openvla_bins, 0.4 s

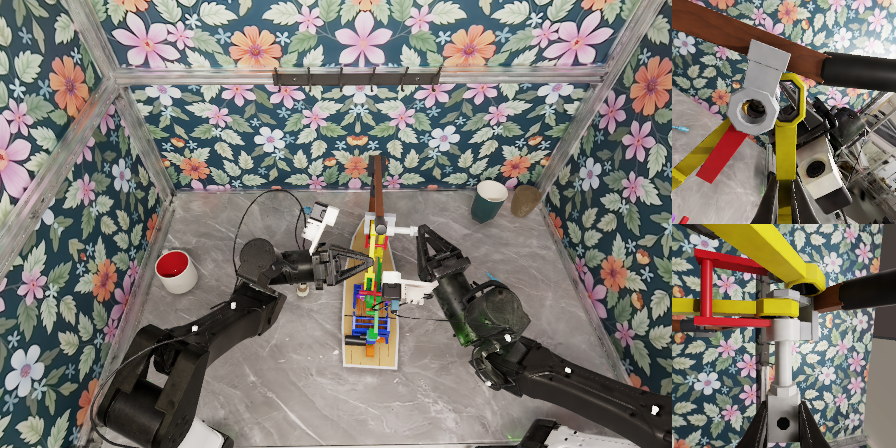R 156 20 699, -37 -84 39, -3 -41 -91, 21. L 53 67 700, 99 -9 -10, -9 13 -99, 11. Camera 900, 0 -63 -78

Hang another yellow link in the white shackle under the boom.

128 128 128 128 128 128 27 128 128 128 128 128 129 0
